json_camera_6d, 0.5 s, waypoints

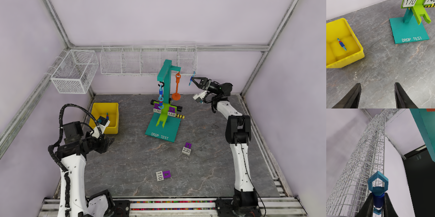R 178 -171 916, -92 -39 -2, -4 15 -99, 16. L -268 141 751, 29 -5 96, 90 35 -26, 52. Camera 877, 1 -63 -77
{"right": {"position": [0.178, -0.171, 0.916], "rotation": [-0.389, 0.908, 0.154, -0.038, 0.151, -0.988], "gripper": 0.016}, "left": {"position": [-0.268, 0.141, 0.751], "rotation": [0.322, -0.935, -0.149, 0.901, 0.351, -0.255], "gripper": 0.052}}

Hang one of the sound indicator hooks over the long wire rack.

{"right": {"position": [0.183, -0.166, 0.913], "rotation": [-0.379, 0.912, 0.158, -0.035, 0.157, -0.987], "gripper": 0.031}, "left": {"position": [-0.237, 0.097, 0.747], "rotation": [0.196, -0.920, -0.341, 0.941, 0.273, -0.197], "gripper": 0.042}}
